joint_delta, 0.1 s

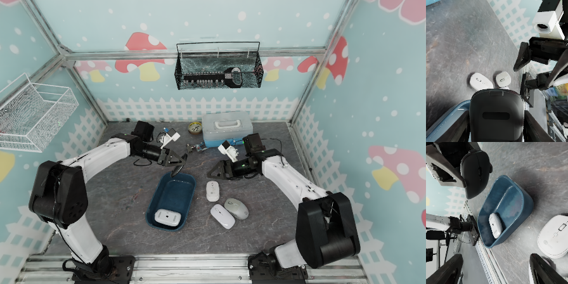R joints 14 88 61 -39 -56 6, 280 -91 180, 1 86 -52, 36 -48 -80, 77. L joints -16 108 79 -40 63 10, 345 51 177, -8 -90 -42, -59 -30 75, 55. Camera -53 -78 797, 63 0 -78, 0 -100 0

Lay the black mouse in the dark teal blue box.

R491479539306583344501 L485507560332428703460
